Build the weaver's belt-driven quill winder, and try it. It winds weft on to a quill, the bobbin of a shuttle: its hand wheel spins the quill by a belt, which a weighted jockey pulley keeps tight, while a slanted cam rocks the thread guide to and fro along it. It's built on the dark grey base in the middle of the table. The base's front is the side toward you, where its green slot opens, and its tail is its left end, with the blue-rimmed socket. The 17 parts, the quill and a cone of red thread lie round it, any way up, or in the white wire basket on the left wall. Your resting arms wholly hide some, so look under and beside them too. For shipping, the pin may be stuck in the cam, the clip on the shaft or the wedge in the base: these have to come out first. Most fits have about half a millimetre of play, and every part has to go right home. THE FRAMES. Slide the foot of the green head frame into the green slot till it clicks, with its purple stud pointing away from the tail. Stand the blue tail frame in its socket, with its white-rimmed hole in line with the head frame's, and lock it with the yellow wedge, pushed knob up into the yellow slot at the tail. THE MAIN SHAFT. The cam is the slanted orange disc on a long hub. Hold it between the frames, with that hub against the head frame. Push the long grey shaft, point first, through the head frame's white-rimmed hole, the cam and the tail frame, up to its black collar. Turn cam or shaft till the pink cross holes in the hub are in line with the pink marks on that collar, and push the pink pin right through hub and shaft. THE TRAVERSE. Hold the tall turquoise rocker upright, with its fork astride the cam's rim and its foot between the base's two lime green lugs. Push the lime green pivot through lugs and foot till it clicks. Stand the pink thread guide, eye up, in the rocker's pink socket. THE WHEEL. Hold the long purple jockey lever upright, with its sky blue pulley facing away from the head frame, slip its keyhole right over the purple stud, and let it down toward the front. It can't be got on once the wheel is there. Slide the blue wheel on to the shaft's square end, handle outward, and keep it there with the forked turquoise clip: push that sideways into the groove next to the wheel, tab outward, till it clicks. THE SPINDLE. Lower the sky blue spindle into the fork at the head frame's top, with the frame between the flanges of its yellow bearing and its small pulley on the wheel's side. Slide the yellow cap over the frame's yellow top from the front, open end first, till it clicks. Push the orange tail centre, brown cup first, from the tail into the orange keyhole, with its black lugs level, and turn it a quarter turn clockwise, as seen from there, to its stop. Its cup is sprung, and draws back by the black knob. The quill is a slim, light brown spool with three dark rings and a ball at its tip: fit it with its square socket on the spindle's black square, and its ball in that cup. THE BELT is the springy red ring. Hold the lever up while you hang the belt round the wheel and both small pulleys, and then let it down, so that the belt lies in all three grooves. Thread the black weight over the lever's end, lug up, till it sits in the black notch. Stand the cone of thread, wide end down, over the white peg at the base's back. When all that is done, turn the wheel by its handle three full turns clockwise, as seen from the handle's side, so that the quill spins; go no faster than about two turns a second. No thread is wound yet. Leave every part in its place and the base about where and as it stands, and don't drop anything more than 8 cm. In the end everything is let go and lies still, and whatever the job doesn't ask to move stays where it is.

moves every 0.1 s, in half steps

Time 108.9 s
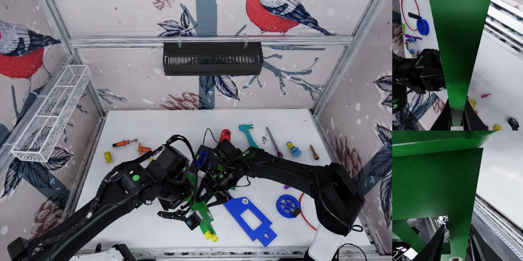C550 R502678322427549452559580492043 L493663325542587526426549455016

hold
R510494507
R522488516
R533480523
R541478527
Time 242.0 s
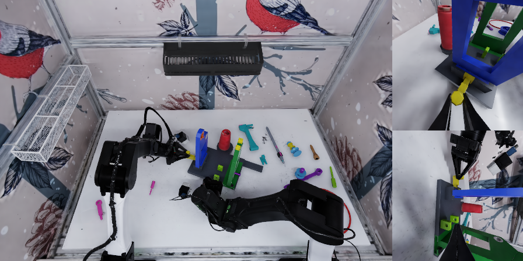C550 R510693356488541591516411542000 L490707390584551518522499402019

L506500495498502494490
L506498495499502496504
L505498496
L505498496500502497490
L504498495
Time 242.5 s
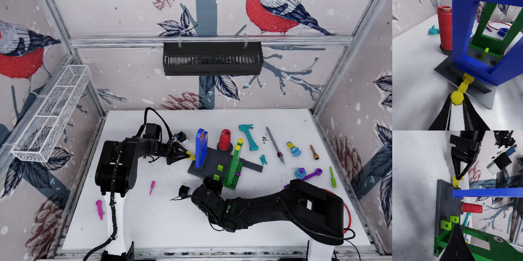C550 R510693356488541591516411542000 L491707390585550518522497402019

L504498495499502498504
L504498495
L504500495499502498490
L503498498
L502498496500502497504
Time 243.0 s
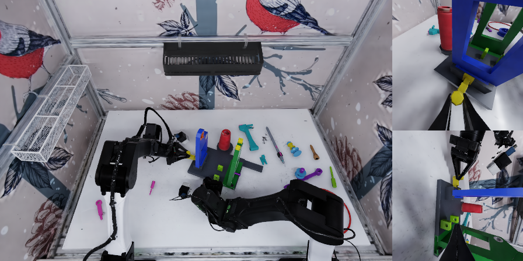C550 R510693356488541591516411542000 L491707390585550517522497402019

L503498498
L503498498500502500490
hold
L499498498500500500504
hold
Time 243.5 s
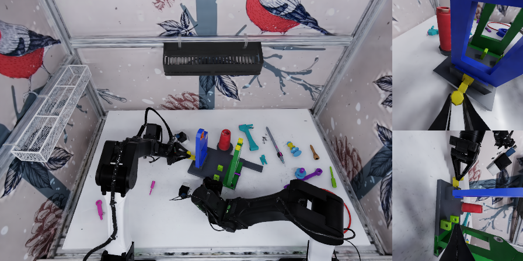C550 R510693356488541591516411542000 L491707390585550517521497402019

L499498498500500500490
L505498496
L510498493501500502504
L512498493
L514496492500500503490
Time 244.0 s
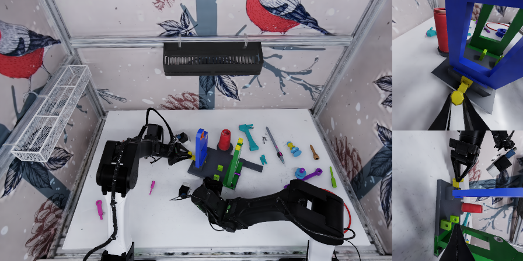C550 R510693356488541591516411542000 L493707389586549516520498402019

L513496490499498506490
L511496491499496506504
L508496491500496507500
L505496494500496507490
L505496494500498507490
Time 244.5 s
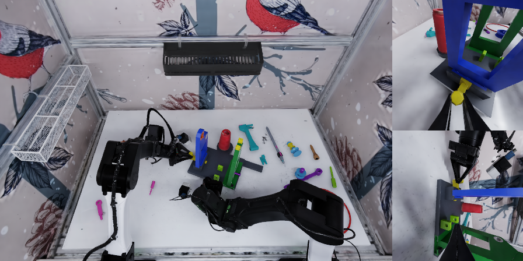C550 R510693356488541591516411542000 L494707389586548517520497402019

L505496494500498507504
L506496495500498507500
L506496495500498507490
L506496495500498507490
L505496494500498507504
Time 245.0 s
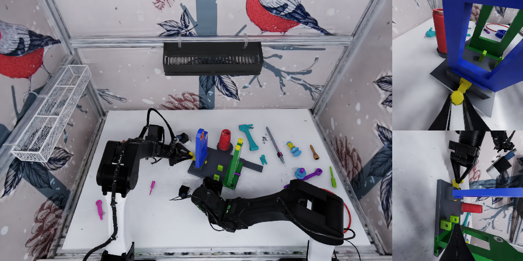C550 R510693356488541591516411542000 L494707389586548517520497402019

L505496494500498507500
L506496495500498507490
L506496495
L506496495499500506504
L506496495
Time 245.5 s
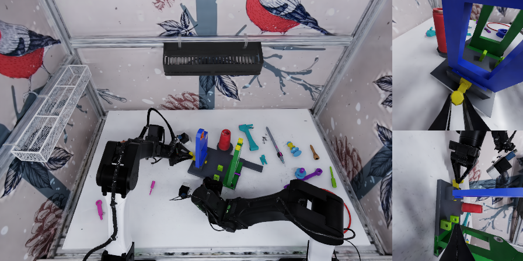C550 R510693356488541591516411542000 L494707389585549517521498402019

L503498498500500503490
L502500499500500500490
L502500499500500500504
hold
L502500499500500500490
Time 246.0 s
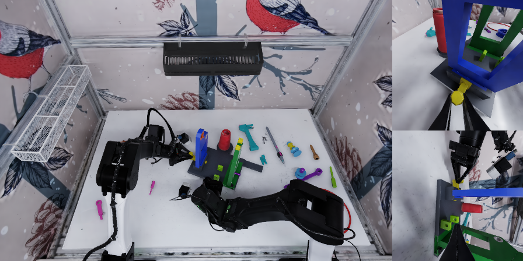C550 R510693356488541591516411542000 L494707389585549517521498402019

hold
L502500499500500500520
L502500499500500500520
L500500500501500502514
L490506513506494508500
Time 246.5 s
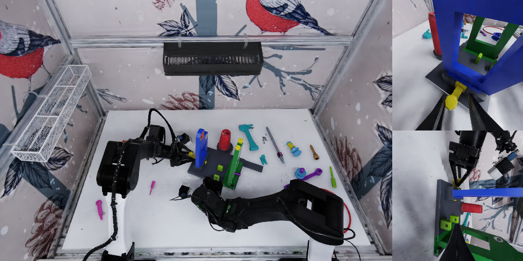C550 R510693356488541591516411542000 L495706387587547514518495402038

L490506513506494508500
L490506513506494508500
L490506513503494508500
L490506510503494508500
L490508510503496508500
L491508512503496508500
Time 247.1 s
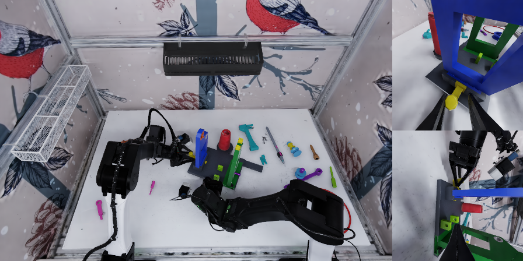C550 R510693356488541591516411542000 L495706387587547515519496402038

L490506510502496506500
L490506510502496506500
L492506509501496504500
L492504509
L492504509
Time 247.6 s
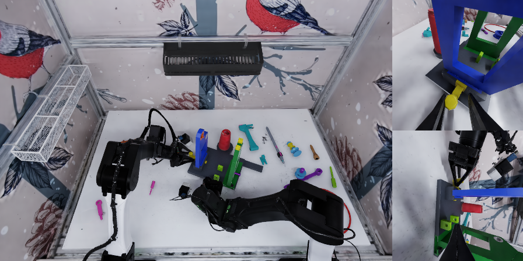C550 R510693356488541591516411542000 L495707387586549515520496402038

L495502509
L495500509
L496498508
L499498508
L500498507
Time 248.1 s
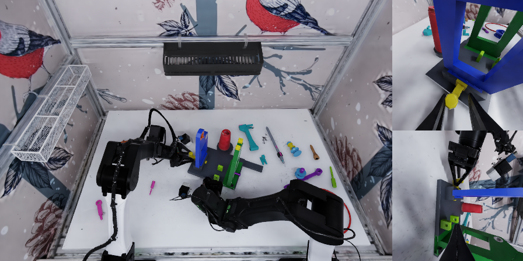C550 R510693356488541591516411542000 L495707387585550515520496402038

L500498507
L501500504
hold
hold
hold
hold
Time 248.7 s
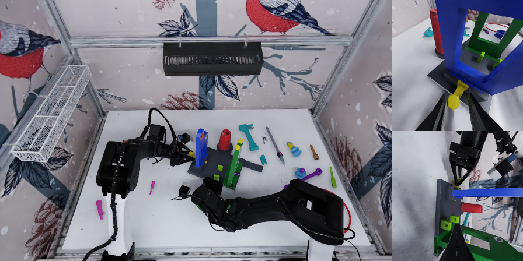C550 R510693356488541591516411542000 L495706388586549516520497402038

hold
hold
L499504498
L500504497
L482496496
L466488496
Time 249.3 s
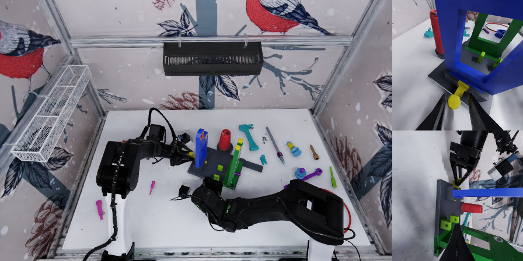C550 R510693356488541591516411542000 L494706388585549516520498402038

L448472492495494504500
L437456488491490505500
L439430479478476514500
L442406474468464524500
L441392462457446536500
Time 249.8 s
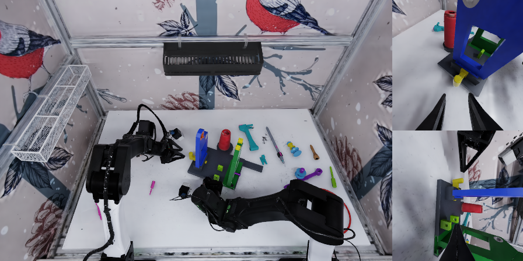C550 R510693356488541591516411542000 L484698387579557522532492406038

L435392452447430543500
R496488511501502494540 L419400431443414544500
R491476522500504490540 L405408416441404545500
R484448535498504481532 L396416398446396541500
R480428546498506474507 L389418388452394539500
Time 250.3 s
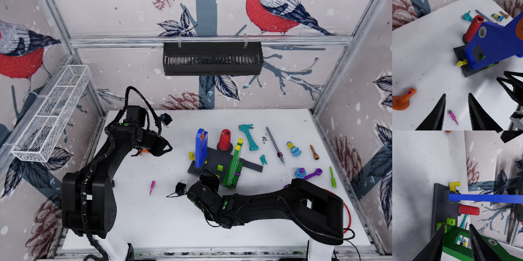C550 R506688359488541590514411542043 L470675376547580537575485436038

R491412550496508465500 L387426383464396535500
R505408549494508456500 L386430381472398532500
R524412542491508449500 L399444388479410529500
R537416535489508446500 L409452398484422525500
R552422528487508450500 L427466418487438520500
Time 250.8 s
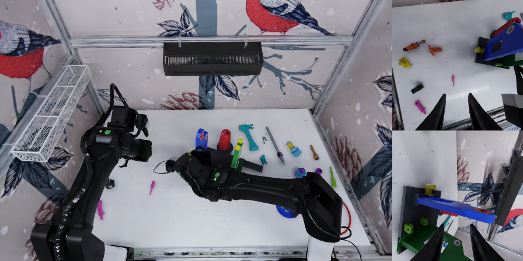C550 R503665368498543590503410543045 L454660358512590543598495483038

R561422524485510454500 L438474432492448516500
R585426528480516470500 L456484453494464512500
R601424533477522487500 L471490469496476508500
R618448538473532518500 L483494481499486506500
R622466535471540545500 L488494484501490504500
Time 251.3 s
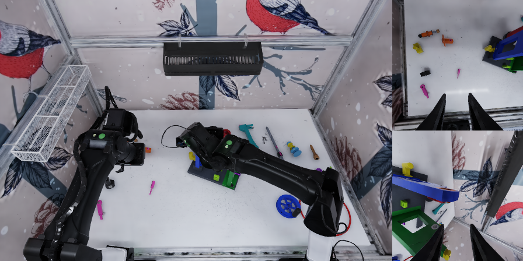C550 R517649377511552585506414551045 L449658353502591541600499498038

R609484524474544565500 L489492486501492504500
R595478515480544579500 L490492487501494504500
R576470507485542582500 L491494489500496503500
R564470504489540581500 L494496492
R554478501489538574500 L498498497
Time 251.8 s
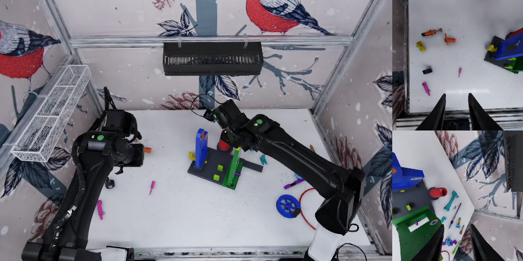C550 R536647383509565575554433551045 L448658351499591541600500501038

R548486501488536567500
R550500502486534561500
R554506504485534557500
R561522511485532552500
R565530518487532548500
